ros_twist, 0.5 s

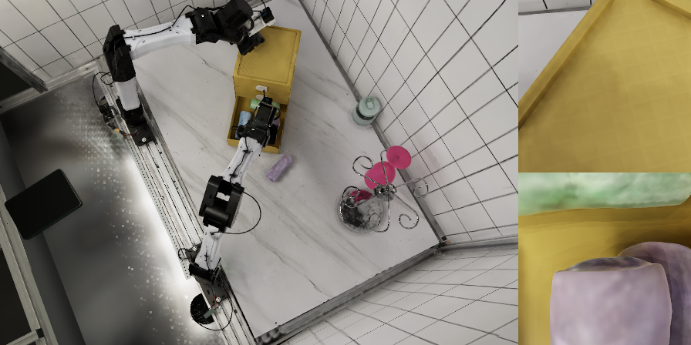R 391 48 48, 29 32 -90, 77 -63 2, 30. L 487 264 236, 69 -6 -73, -9 -100 0, 0. Camera 163 -364 1391, 10 20 -97, 89 -45 0

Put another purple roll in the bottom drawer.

right_twist: {linear: {x: -0.002, y: 0.000, z: -0.003}, angular: {x: 0.00, y: 0.00, z: 0.00}}
right_gripper: {position: 0.014}
left_twist: {linear: {x: 0.000, y: 0.000, z: 0.000}, angular: {x: 0.00, y: 0.00, z: 0.00}}
left_gripper: {position: 0.000}
